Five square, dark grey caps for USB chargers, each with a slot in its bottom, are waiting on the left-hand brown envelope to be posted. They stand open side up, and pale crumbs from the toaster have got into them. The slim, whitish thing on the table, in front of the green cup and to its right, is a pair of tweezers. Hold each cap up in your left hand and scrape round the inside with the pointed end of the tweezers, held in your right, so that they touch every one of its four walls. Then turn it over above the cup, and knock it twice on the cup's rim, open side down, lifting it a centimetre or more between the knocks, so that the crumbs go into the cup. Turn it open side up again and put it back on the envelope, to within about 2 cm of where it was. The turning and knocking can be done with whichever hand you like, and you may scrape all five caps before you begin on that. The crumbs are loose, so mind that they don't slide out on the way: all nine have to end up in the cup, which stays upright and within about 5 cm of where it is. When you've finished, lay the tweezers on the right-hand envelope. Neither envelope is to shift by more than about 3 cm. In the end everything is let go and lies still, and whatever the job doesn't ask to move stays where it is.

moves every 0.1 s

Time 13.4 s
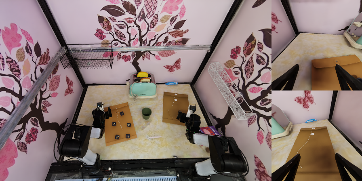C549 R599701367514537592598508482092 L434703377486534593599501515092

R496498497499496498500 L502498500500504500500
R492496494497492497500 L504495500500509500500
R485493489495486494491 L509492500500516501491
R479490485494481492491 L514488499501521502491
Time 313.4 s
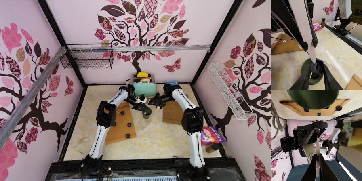C549 R523678370405525481520499402009 L521695369584541465462499408031

R491517496501498488492
R491518497502498488492
R496515498502499490492
R499511501503500493492
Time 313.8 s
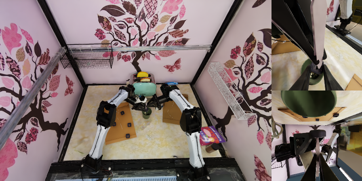C549 R520683368409535478523498403009 L521695369584541465462499408031

R501506504506500497492
R500503506509499500492
R498501508513498502492
R496501509517496503492
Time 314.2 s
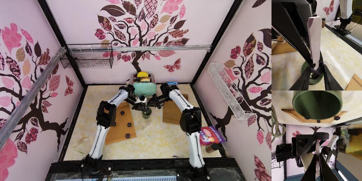C549 R520684370409537480524505403009 L521695369584541465462499408031

R493500505512497502492
R490499500507497501492
R490499496499499500492
R491498492493500499492
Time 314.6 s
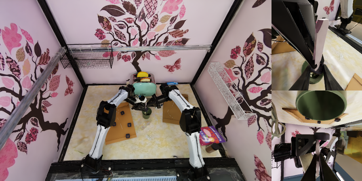C549 R520684370410538480525507403009 L520695369584541465462499407031

R494498491488502498492 L501499498
R498498490485503498492 L501498499
R501497492486503498492 L501498499
R505498493486504497492 L500498499
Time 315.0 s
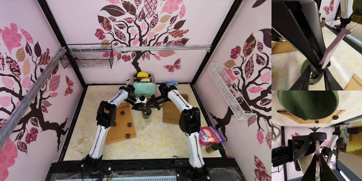C549 R518684368410538477524498403009 L521695369584542465462498408031

R508498493485505496492 L500498501
R507499494487504497492 L500498502
R508499495489504498492 L499498503
R509499496491503498492 L499499503
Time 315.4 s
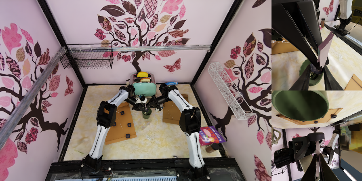C549 R519684367411538477521491403009 L521695368584541464461498408031

R507499496492503498492 L499499503
R505499495493502499492
R504499496494502499492
R504499496494502499492
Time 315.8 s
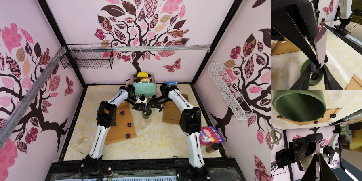C549 R520684367411538477520489403009 L521694368584541464461499408031

R504499496495501499492
R504499496495501499492
R503499496495501499492
R502499497496501500492
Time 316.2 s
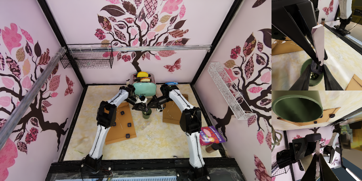C549 R521684367411538477519486403009 L521694368584541464461499408031

R500499498
R500499498
R499498498
R499498498
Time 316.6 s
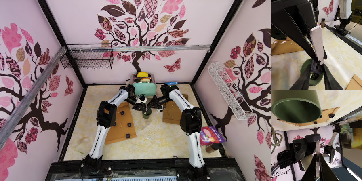C549 R521685367411538477519484403009 L521694368584541464461499408031

R499498498
R499498499
R499498499
R499498499
R499498499
R502497500
R504497501500501500492
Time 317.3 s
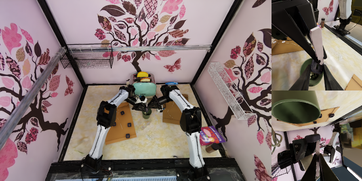C549 R522685366410538476518483403009 L521694368584541464461499408031

R507497504503501501492
R510497508507501502492
R510497512513500503492
R507497514519498504492
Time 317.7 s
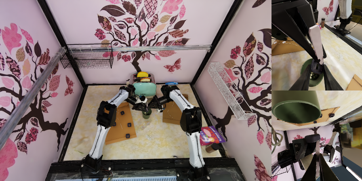C549 R522685367410536477519485403009 L521694369584541464461500408031

R503498516523497504492
R500497518526496504492 L499501498
R500497517524497504492 L499502497
R498497515521497503492 L499501497
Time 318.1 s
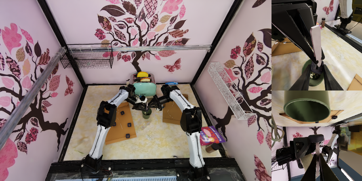C549 R522685368409536478522497402009 L522694369584541465461501408031

R496497513518497502492 L499501497
R494497512517497502492 L499501497
R492497510516497501492 L499501497
R493497510515498501492 L499501497
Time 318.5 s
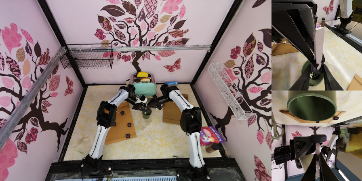C549 R520685368409536478524502403009 L521694369584541465461501408031

R496497511514498501492 L499501497
R499497511512499501492 L500501498
R500496512512500501492
R500496512512500501492
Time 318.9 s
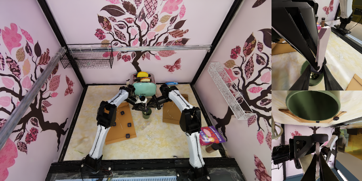C549 R520685368409536478525503403009 L521695369584541465461500408031

R500496512512500501492
R501496511511500500492
R501496509510500500492
R501496507508500500492
